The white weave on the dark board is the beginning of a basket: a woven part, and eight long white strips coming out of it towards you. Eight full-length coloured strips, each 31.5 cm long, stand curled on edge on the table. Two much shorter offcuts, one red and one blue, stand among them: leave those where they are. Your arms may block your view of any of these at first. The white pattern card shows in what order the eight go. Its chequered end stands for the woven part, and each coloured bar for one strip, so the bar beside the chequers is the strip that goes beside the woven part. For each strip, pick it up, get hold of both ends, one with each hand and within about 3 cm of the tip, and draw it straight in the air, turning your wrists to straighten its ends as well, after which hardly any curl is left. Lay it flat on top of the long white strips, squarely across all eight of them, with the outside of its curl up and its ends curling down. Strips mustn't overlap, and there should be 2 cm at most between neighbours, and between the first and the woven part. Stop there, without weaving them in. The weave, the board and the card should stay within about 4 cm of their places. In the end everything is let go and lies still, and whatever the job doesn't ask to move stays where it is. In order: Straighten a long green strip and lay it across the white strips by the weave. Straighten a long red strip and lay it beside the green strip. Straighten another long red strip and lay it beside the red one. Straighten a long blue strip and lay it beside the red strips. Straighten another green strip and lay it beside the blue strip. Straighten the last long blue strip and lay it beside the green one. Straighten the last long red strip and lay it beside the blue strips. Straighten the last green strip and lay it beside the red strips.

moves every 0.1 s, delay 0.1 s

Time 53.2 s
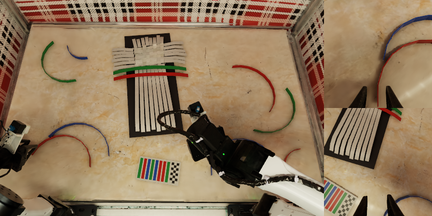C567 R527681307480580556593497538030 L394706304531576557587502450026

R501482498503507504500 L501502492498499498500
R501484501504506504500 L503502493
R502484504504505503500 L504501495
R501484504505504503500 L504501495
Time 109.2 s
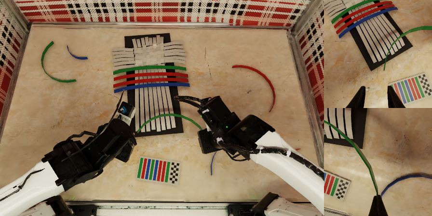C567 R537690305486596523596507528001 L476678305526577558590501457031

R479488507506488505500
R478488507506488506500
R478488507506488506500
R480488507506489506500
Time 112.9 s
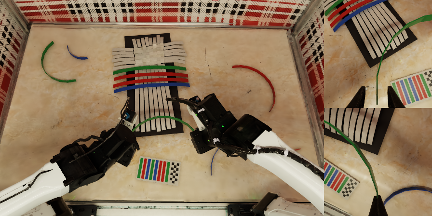C567 R529687306477594526589510545001 L476686304524580555590503456027

L500500503502499500490
L499500503
L499500502
L499500502
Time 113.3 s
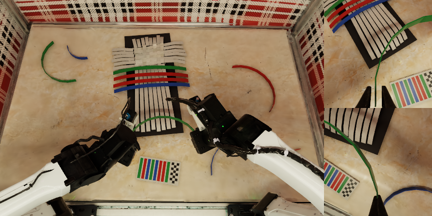C567 R529687306477594526589510544001 L477686304525579556590503456014

L499500502501499500487
L500500502501500500487
hold
hold
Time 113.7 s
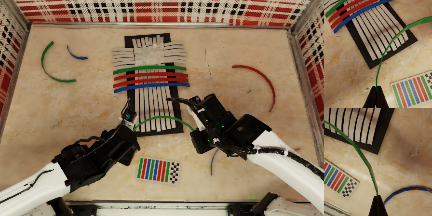C567 R529688306477594525589510544001 L477686304524579557590504456001

hold
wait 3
R506502500500491499500 L494502500500508500500
R511504501501483497500 L489504501500516501500
R514506501502476496500 L486505500500523500500
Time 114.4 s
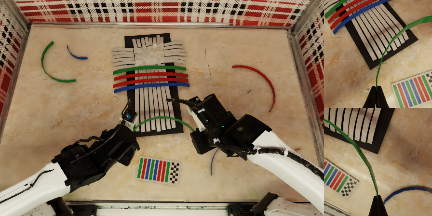C567 R530688305475594523586511549001 L475687305527578556588504452001

R516506502504472495500 L487505498500527500500
R516507501505471493500 L490507495499530501500
R517508500505470492500 L492508494498531502500
R516508500505470492500 L494509493498531502500
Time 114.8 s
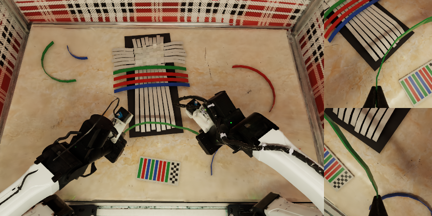C567 R532689306470593520570507571001 L471688307541577548574503433001

R515509500504470492500 L496509492498532502500
R514509499504470492500 L497510491498532502500
R512510498503470492500 L497510491498532502500
R512511499502470493500 L495509491498531504500
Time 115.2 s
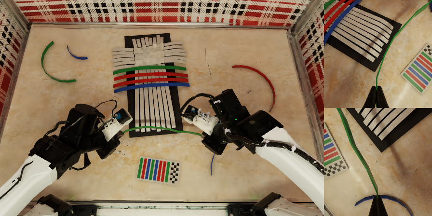C567 R534690306468593517548501588001 L470690308554577535551504414001

R513512499500470492500 L493509490498531504500
R516513498499470491500 L491510489497531505500
R518512497499470489500 L489510490497531506500
R522512496498470488500 L488510490497530507500
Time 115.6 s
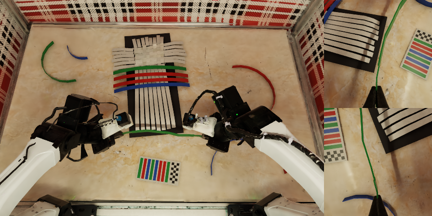C567 R535692307465593510521498598001 L470693309560578518524505403001

R525512494497470486500 L486510489497530508500
R532515492496479483500 L481513487496521509500
R538517489495487480500 L476516486495513511500
R548520486494500476500 L470520485495499514500
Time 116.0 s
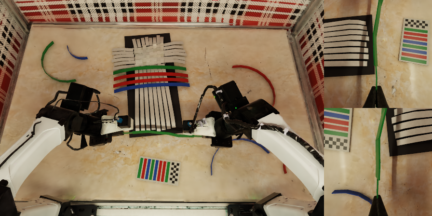C567 R535693308466594505498494600001 L470694309562578505498508400001

R558523484493510472500 L464524488494488517500
R558523484493512472500 L463524489493485517500
R558520485493511472500 L463522491493485518500
R551519497497509474500 L464519503497486517500
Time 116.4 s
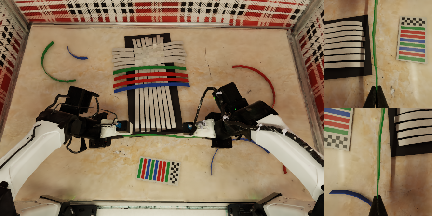C567 R535695308465594506499494600001 L470695308563577507500510400001

R545519509501508476500 L464519513501487516500
R538520522506507479500 L465518522505488514500
R531521531509506482500 L466517528507488513500
R529520532508506483500 L469518526506489512500
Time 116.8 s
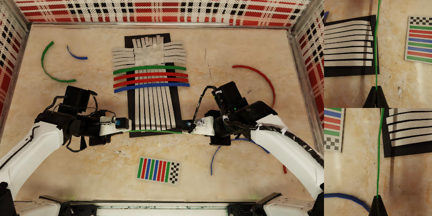C567 R534695313465593513500486599001 L468695314563576516504518402001

R525519535510505485500 L473516528507491510500
R519516539511504488500 L476514530509492508500
R517514538511504489500 L478512528509493507500
R511511541513503492500 L482510529510494506500
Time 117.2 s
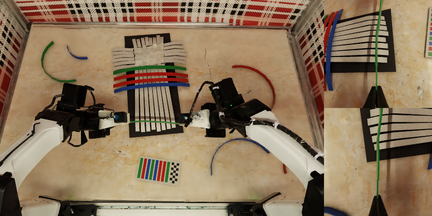C567 R532698322464591522500476597001 L466697322562574526507528404001

R505507544515502494500 L486507531511495504500
R503505542514501495500 L488506528510495503500
R498506545515500497500 L490506531512496501500
R493505549517499499500 L492506533514497500500
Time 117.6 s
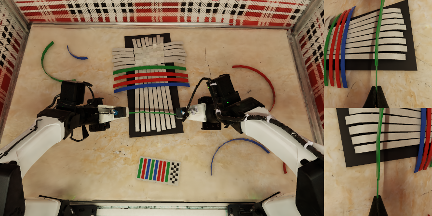C567 R530700331464587532500466594001 L464699330560571536509539408001

R492504545516499500500 L494506530513498500500
R493505547518499500500 L493508531514497500500
R493505546518499500500 L494508530514497500500
R493506545518499500500 L494509529514498500500
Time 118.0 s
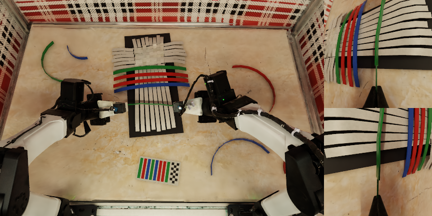C567 R528703342463583543499454589001 L463702340559566547511551414001

R494506540516499500500 L494508525512498500500
R496501530512499500500 L496503517509499500500
R496501526511499501500 L496502514507499500500
R497502524510499501500 L497503512506499500500
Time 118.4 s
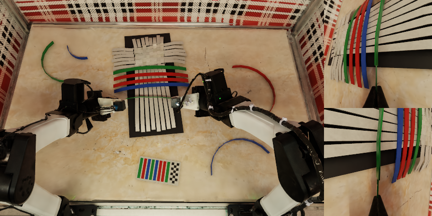C567 R527705349463578550499445584001 L461704346558561554512559420001

R497504523509499500500 L497507510505499499500
R497506520508499500500 L497508508503499499500
R497505519508499500500 L497507507503499499500
R497504519508500500500 L497506507503499500500
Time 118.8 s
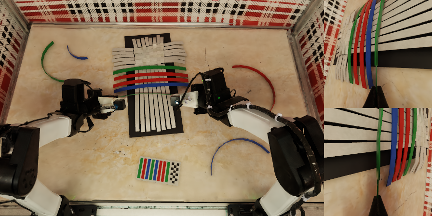C567 R527707353462575554498441581001 L461706349557558558513563424001

R497504518507500500500 L497506507503499500500
R498504516506500500500 L498506505
R498503513505499500500 L498505503
R499502511504499500500 L499504501
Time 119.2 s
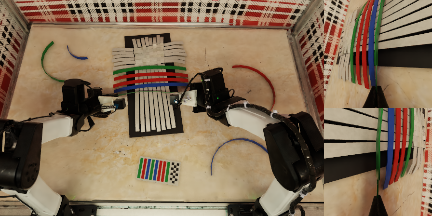C567 R526708355462573557499438579001 L460707351557556561514566426001

R499501510504499500500 L499503500
R499502509503500500500 L499504499
R499502508 L499504498
R499503507 L499505498
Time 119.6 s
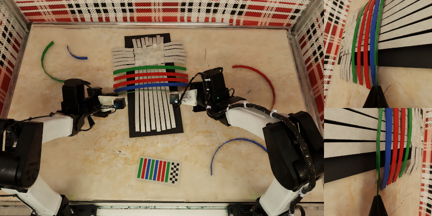C567 R526708356461572558499437578001 L460707352557555561514567427001

R499502506 L499504498
R500501505 L500503498
R501499504 L501501498
R501498503 L501500498
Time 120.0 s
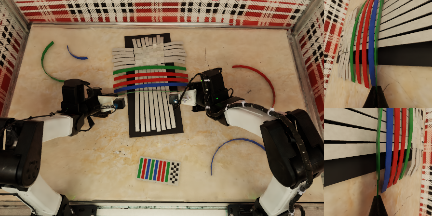C567 R525709357461571558498436577001 L460708352556556561514566426001

R501498503 L502500498
R501498503 L501500498
R501499502 L501500499
hold
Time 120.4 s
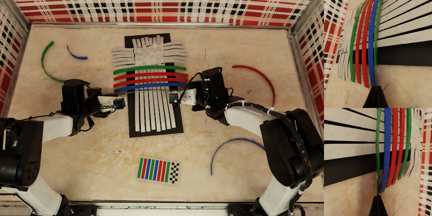C567 R525708358460571559498436577001 L460708351556556561514566426001

hold
hold
hold
hold
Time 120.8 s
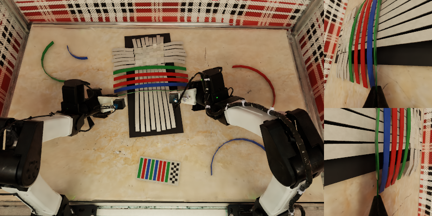C567 R525708358461571559498436577001 L460708351556557560514565425001

hold
R500503505 L501501503
R500505511 L501504506
R500507511 L501505506
R501508507 L502502507
R502506502 L501497507504501499500
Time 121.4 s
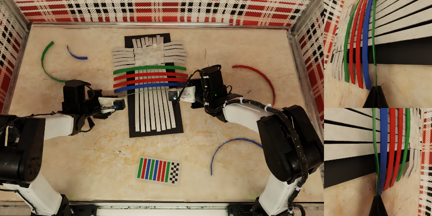C567 R525709361460570559499435576001 L460711351556558559514564424001

R502506500 L502497505503501499500
R502507499 L502497505
R502507499 L502498504
R502507499499500499526 L502498504502500500526
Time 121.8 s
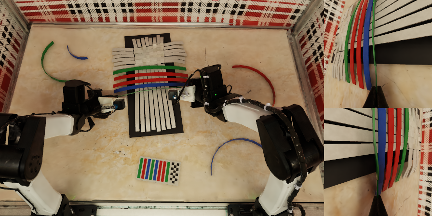C567 R525709361460570560499435576001 L459711352557557559514564425001

R502507498499500499526 L502497504502501500526
R501505498499499499518 L502497504502500500518
R498500497 L502497504
R496499497 L502497504
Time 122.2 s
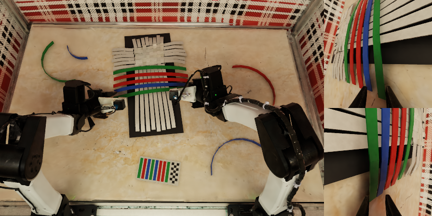C567 R527711362463571560499435576026 L460711351557557559514564425026

R497499497 L501496504
R502491492 L496487497
R507483487 L491479490
R519474477496503504500 L489471480498494497500
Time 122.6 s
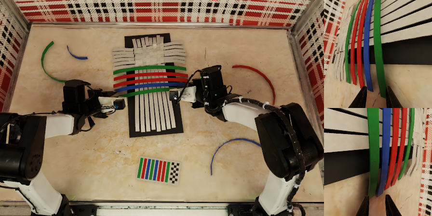C567 R527711360463572559498436577026 L459710352557556560514565426026

R529463471494507507500 L489467471493489494500
R534467468493510510500 L495476467489486492500
R534480465491511511500 L499486468485483492500
R531494464488510511500 L500496470484482493500
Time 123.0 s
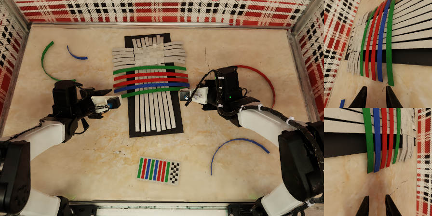C567 R538700353463571561509438578026 L458697346555553565525563427026

R530501463487510511500 L503499470484482494500
R529499464488510511500 L502499471484481494500
R528497465489510511500 L502498473485481494500
R527497465490510512500 L501498474485480494500
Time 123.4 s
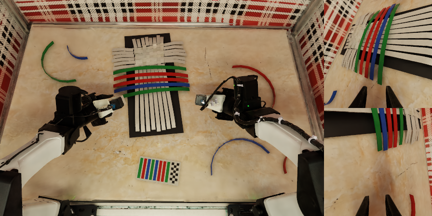C567 R549701343464574557523448582026 L462693338551557565538553424026

R528498464489511512500 L501500473485479494500
R527500464489510512500 L500501473486479495500
R526500464489510512500 L500501473486479495505
R526500463489509512500 L498501474486478495505
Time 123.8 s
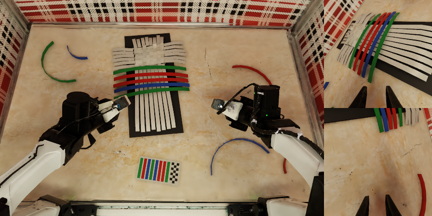C567 R560700335464575556538457582026 L466689331546560566552542426028

R524501462488509512500 L498500475486478495500
R524501461488509513500 L498498476486478495500
R523502460488508513500 L498494477487478495500
R522503460488507512500 L498489480489478495500
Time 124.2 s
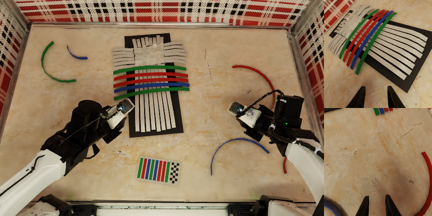C567 R571699326465576555553468578026 L470688323540566563565528429031

R520505460489506512500 L498487481490478495500
R519506459489505513500 L498488480490477495500
R517507459489505513500 L497489480491478496500
R513510462490504513500 L497489481491478496500
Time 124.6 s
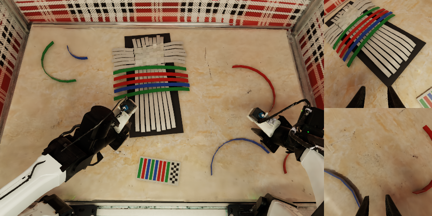C567 R583700316465578552566480573026 L475684316536571561576517437031

R508512466491503512500 L495489483492479496500
R504513471492502511500 L494490486493480497500
R501512475493501510500 L492492488495482498500
R497509481495500509500 L490494491496485499500
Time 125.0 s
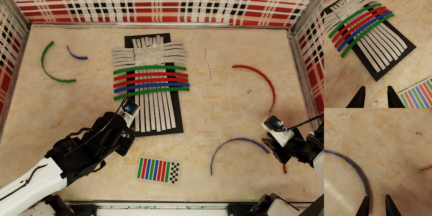C567 R590704309463579550572490569026 L477681311531574560584508447031

R495508484496500508500 L491495492497486500500
R494507486497500508500 L492494493497487500500
R493507487497500508500 L494493493498489500500
R493507488497500508500 L493494494498489500500
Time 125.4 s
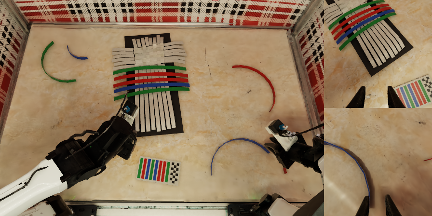C567 R592706306462579549573493568026 L478679308529576559588503453031

R493506488497500507500 L492495494498490501500
R493505488497501507500 L493495495498490501500
R493505489497501507500 L493495495499490501500
R491504490497500507500 L492496497500492502500
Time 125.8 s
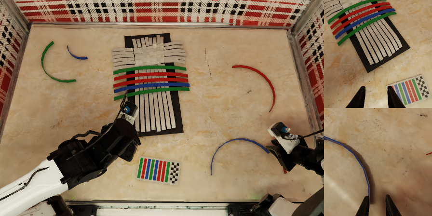C567 R594708305462579548575495566026 L479678305527578557591499458031

R489502492497499507500 L490497499501493502500
R488500493498499506500 L489498502502494503500
R488499493498499506500 L490497502502495503500
R489499494498500506500 L491497503503496503500
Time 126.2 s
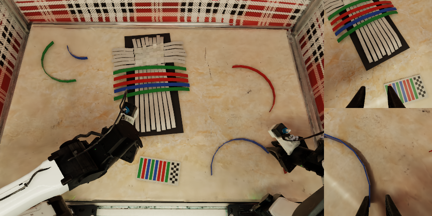C567 R594709304461579548574497567026 L479678305526578557592498461031

R489499494498500506500 L491497503503497503500
R490499495499500505500 L493497502502497503500
R492499496499500504500 L495497501
R495499497 L497497500
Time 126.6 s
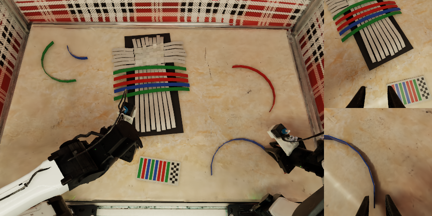C567 R591709303457578546574501567026 L477678305522578559593501464031

L499498500
hold
hold
hold
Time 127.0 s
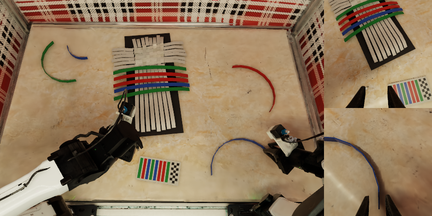C567 R591709303456577546574502567026 L477678305521578559593502464031

hold
hold
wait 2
R502507501
R503513501
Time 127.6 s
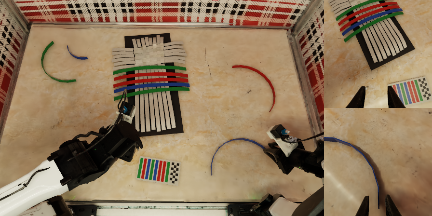C567 R591709303457577546574502567026 L477678305521578559593502464031

R503516501
R504517502
R505513503502499499500
R505510503
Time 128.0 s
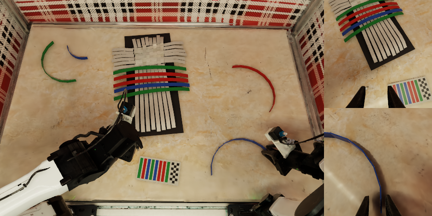C567 R591713302456577546575503567026 L477678305521578559593502464031

R504506503502499498487
R503504503501499499487
R502503502501499499493
R502503502
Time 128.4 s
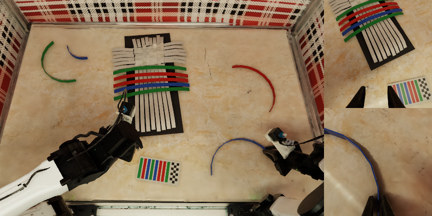C567 R591714302457577547574501567014 L477678305521578559593502464031

R501502502
R501502502
R501502501500499500487
R500501501500499500487
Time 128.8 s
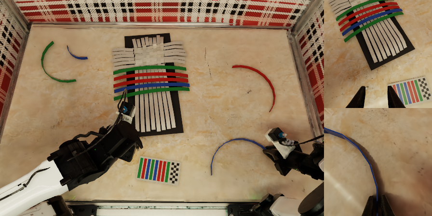C567 R592715302457577546574501567004 L477678305521578559593502464031

hold
hold
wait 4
R502489500498500501500
R502477500497501502500
